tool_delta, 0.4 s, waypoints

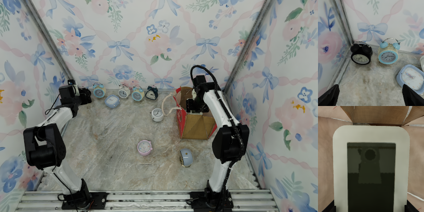R 208 699 531, -2 97 25, 100 1 1, 70. L -474 699 640, -19 51 84, 97 -1 23, 91. Camera 877, 1 78 63, 100 -1 0

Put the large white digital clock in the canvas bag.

R495505559499508502488 L500500499500499500501
